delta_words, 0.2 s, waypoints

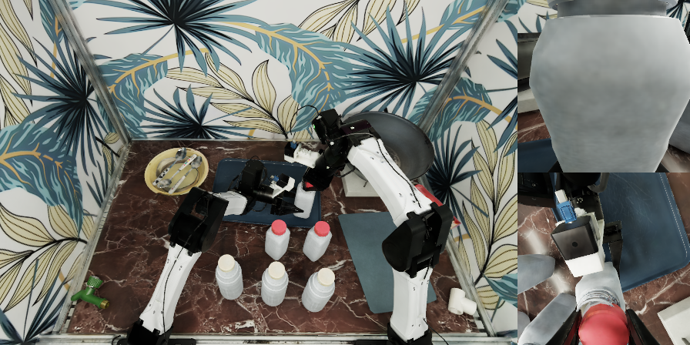R 152 690 501, -28 95 15, 46 0 89, 42. L 142 808 504, 97 7 -25, -25 4 -97, 48. Camera 884, 1 79 61, 100 -1 0

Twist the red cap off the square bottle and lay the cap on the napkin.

R left 1 down 4 near 1 tipaway 0 close 42 L right 6 down 15 away 1 tipnear 2 ccw 1 tipleft 2 close 43
